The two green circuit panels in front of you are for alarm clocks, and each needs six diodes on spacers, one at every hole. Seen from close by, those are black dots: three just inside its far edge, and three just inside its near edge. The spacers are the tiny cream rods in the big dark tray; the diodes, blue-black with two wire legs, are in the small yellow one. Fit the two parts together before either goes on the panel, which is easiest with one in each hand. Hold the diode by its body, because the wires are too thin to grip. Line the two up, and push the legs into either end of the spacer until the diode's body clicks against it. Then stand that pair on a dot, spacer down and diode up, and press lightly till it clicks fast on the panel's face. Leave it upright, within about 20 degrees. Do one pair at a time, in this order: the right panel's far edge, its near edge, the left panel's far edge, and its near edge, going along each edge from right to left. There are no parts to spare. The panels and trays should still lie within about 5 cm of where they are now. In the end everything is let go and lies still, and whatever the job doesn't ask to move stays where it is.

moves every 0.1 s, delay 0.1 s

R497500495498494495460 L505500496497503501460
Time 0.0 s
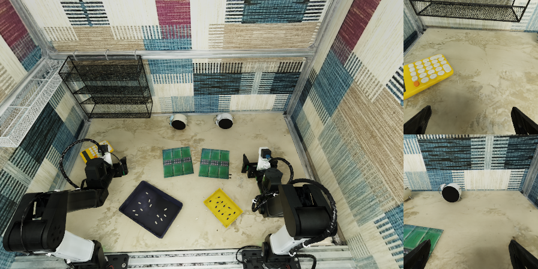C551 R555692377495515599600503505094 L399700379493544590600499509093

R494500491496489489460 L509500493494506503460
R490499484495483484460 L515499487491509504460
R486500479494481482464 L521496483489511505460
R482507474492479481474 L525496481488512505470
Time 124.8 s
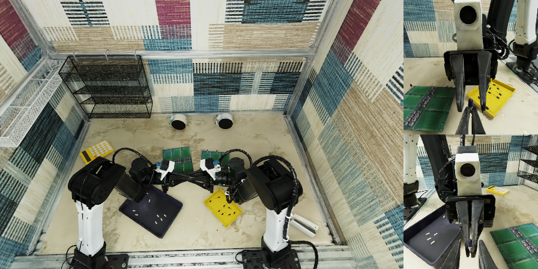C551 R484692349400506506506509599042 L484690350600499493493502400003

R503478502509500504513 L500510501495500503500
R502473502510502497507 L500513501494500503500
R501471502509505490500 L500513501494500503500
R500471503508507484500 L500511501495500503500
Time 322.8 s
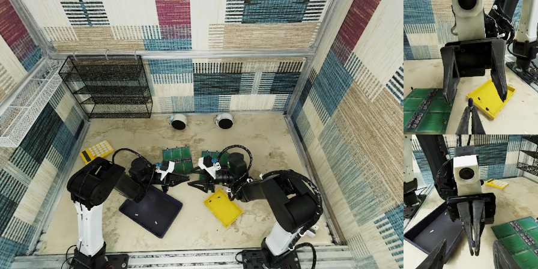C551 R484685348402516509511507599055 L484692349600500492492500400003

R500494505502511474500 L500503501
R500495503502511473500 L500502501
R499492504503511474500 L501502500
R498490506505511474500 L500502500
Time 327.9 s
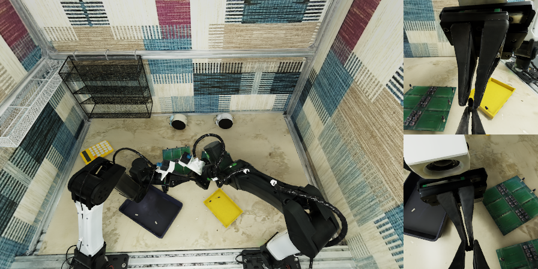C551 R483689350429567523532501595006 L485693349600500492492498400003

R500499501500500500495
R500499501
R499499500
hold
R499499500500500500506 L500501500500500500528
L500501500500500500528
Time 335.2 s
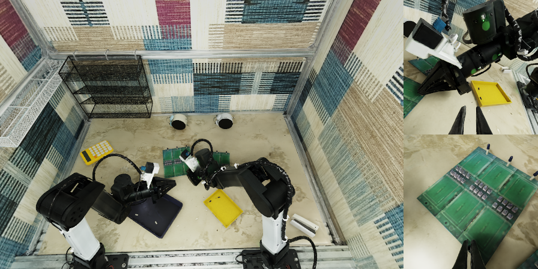C551 R481716371444569546564501577004 L470693346595508530531459414012

R500504498
R500503498
R501503498
R501503499
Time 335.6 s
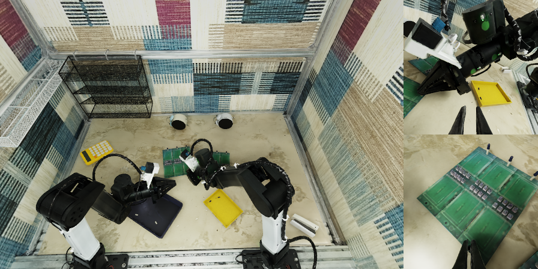C551 R481716371444569546564501577004 L470693346595508530531459414012

R501503499
R501503498
R501503499
R501503499
R501503499
R501503499
R501503499
R500500499500500500514 L498500499495496501500
R500498500500500500513 L495500498490491501500
R500494501501500501508 L491501496485487501500
R497483504504500503500 L487505497481484501500
R496471506506500505500 L485511499477482502500
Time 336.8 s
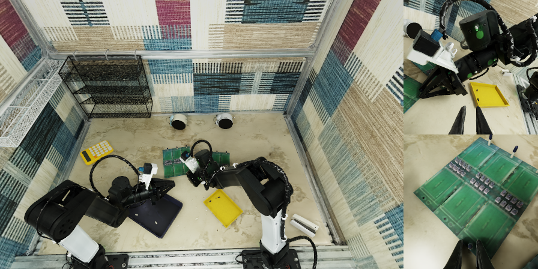C551 R481719370445571544564502577016 L469690343592509537537454419012

R495460507508500507500 L484514499476481503500
R494452508510500508500 L483516499475481503500
R493443508512500509500 L482519498474481503500
R496450506507507509500 L481521498473481503500
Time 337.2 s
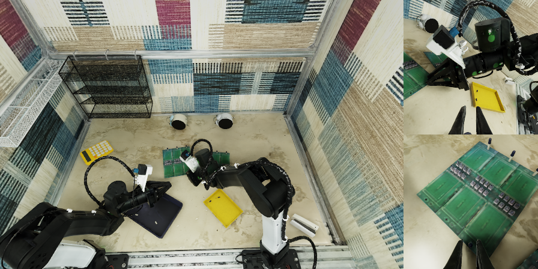C551 R481716371444570545564501577016 L465688341587514548547444432012

R501460502501514509500 L481523497472481504500
R507470498496521508500 L480524496472481504500
R512476494493524507500 L480525495472480505500
R516478492492526507500 L480525496473480505500
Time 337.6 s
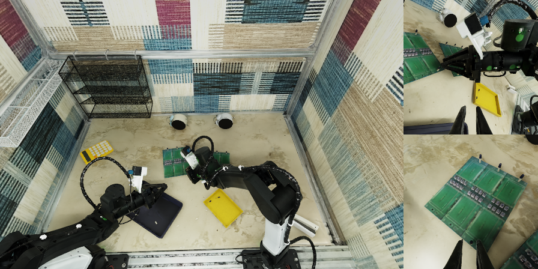C551 R482709370447569550573507568016 L461689339577526558557432454012

R520480491491528507500 L480522496474480504500
R521482491491528507500 L479517498475479504500
R521483490491529507500 L480513498476479503500
R521484490491529507500 L480512497477480503500
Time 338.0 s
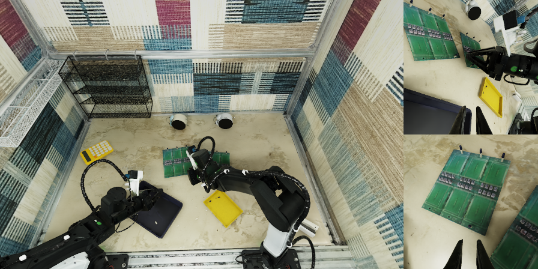C551 R486708366457574552586515549016 L457693337568539562564427476012

R521485489490529506500 L479513496477480503500
R522486489490529506500 L478514495477480504500
R521485490491529506500 L479513494478479503500
R519482492492529507500 L480512494479479503500
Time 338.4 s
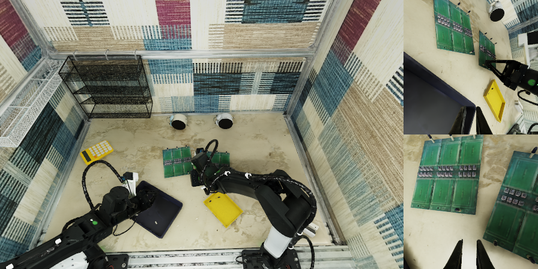C551 R492710361470581550595522523016 L453695335557552564567426500012

R517479493493528507500 L479512493479479503500
R517478494493528508500 L478511494479479503500
R517480493493528507500 L478510493479479503500
R517482492493529507500 L479512492479480503500
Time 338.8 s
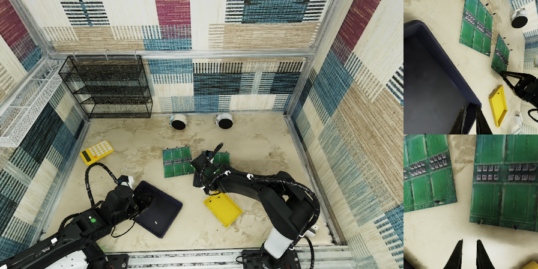C551 R498711356481588544596525491016 L448697333545565562565429527012

R517484492493529506500 L480512491479480503500
R517485492493528506500 L480513490479480504500
R517486492493528506500 L480512490480480504500
R518488491492528506500 L480511490480480504500
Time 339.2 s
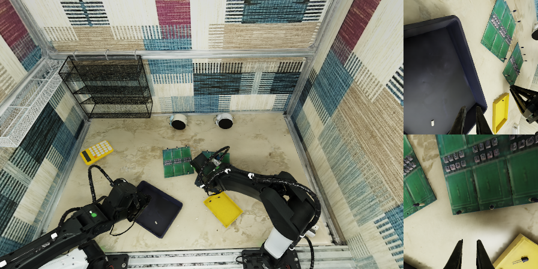C551 R502711353489592538591524467016 L445700331536575556561436547012

R517489491492528506500 L479511490480480504500
R517491491491528506500 L480510490480480504500
R516492491491528506500 L479511489480480504500
R516495489490527506500 L479511488479480503500
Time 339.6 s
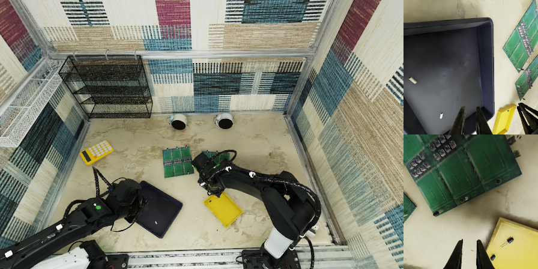C551 R506712349495596529579521443016 L441703329526585547553447567012

R516497488489527506500 L480511487479480503500
R516499488488527505500 L482510486479481502500
R514499489489526505500 L484509485479482502500
R510497491492519504500 L486507486483486502500
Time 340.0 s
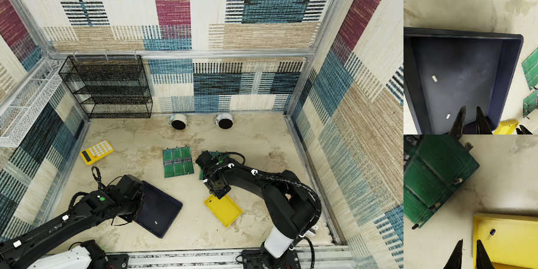C551 R512713345498599516558514420016 L437706327516592535539461584012

R508496492493517504500 L488505487485488502500
R507496493494515503500 L489505487486489502500
R508497494495514503500 L489504488486489502500
R508497494495513502500 L489504488486489502500
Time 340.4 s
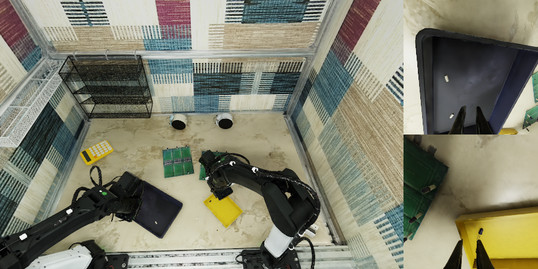C551 R514714343498600509545509411016 L435707326513595527531470590012

R508497494495514503500 L489504488486489502500
R508497493494514502500 L489504487485489503500
R507497494495512502500 L491503488487491503500
R505496495497508501500 L492501489490494502500
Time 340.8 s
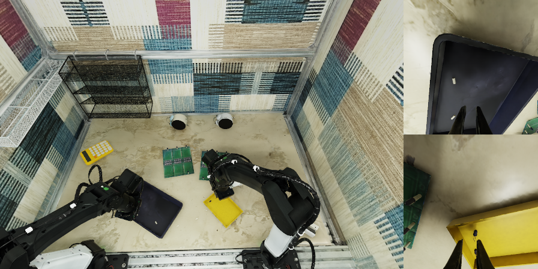C551 R515715341496600504534505406016 L433709325511597520523478595012

R503495498499504501500 L493500489492496502500
R502494499 L493500490493496502500
R503494500 L494499490493497503500
R503494500 L494499491493497503500
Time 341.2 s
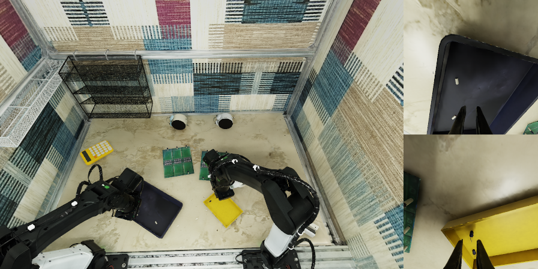C551 R515715341496600502532503405016 L433709324511598518522480595012

R502495500 L494500492494497502500
R501495501 L495501493495498502500
R500495501 L496501494497499502500
R500495501 L498501496
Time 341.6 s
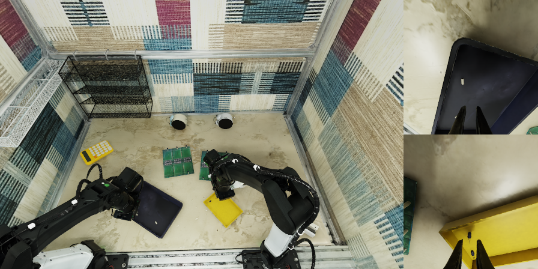C551 R516715340496600501531502405016 L432709323509599515520484597012

R500495502
R500497501
hold
hold
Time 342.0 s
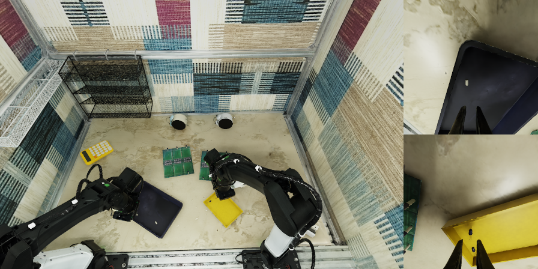C551 R516714341496600503531504405016 L431709322508599513519485597012

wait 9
R500505500499502499500 L500509501497499502500
R501508500498504498500 L500516500494499503500
R501509499498505498500 L500517499493499503500
R501512499497504497500 L500515499494499503500
R501514499497502497500 L501513499495499502500
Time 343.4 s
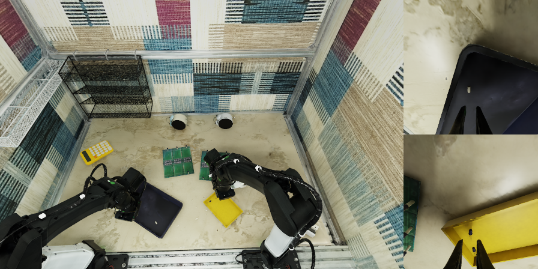C551 R516714340496600502528503404016 L431713322504600508520492598012

R501515500496501497500 L501513499495499502500
R501514500497501497500 L500512499495499502500
R500513501498501498500 L500511499496500502500
R500511501 L501508499497500501500
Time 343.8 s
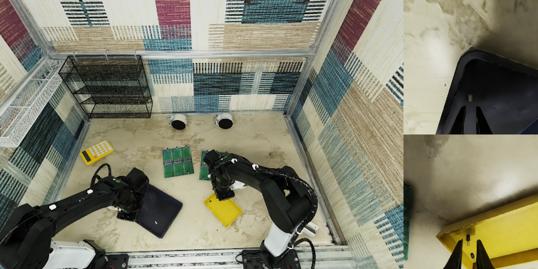C551 R516717340498600500527500404016 L431717322502600503520497598012

R500511502 L501508499
R500513501498500498500 L501509500497500501500
R500513500498500498500 L500509499497500501500
R501512500498500498500 L500507498497500501500
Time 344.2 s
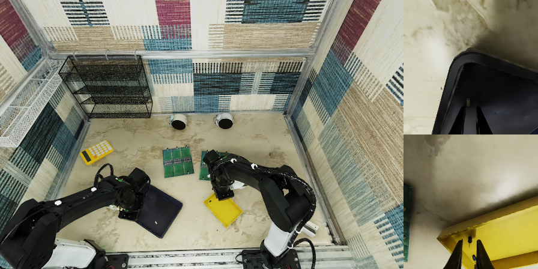C551 R516718340498600499527500404016 L432719323501600502520498598012

R500509500 L500503498
R501509500 L500502497
R501509500 L499503497
R501509500 L499503497
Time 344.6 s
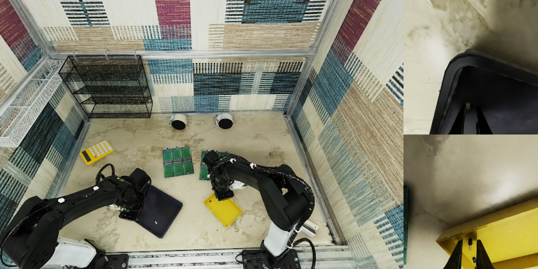C551 R516718341498600499527500404016 L432719323501600502520498598012

R501507499 L499502497
R501504500 L500502497
R501502500 L500501497
L499501497
